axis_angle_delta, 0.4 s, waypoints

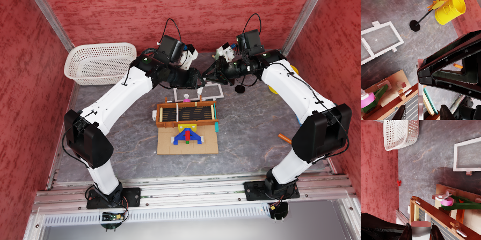R 375 -74 250, 29 76 -59, 1 -62 -79, 18. L 339 -39 252, 25 -68 -69, -46 -71 53, 35. Camera -133 34 831, 49 0 -87, -5 -100 -2

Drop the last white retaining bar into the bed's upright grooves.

right position: 0.0 0.0 0.0; gripper: 0.0
left position: 0.3 -0.4 -1.1; rotation: 0.48 0.57 0.66 0.9; gripper: 3.6
